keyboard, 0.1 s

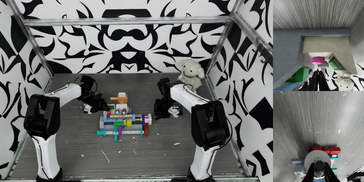R 107 769 459, -29 96 -4, 2 -4 -100, 16. L -169 789 521, 63 77 0, 0 0 100, 0. Camera 861, 0 77 64, 100 0 0

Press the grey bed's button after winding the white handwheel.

R> f1 w1 x5
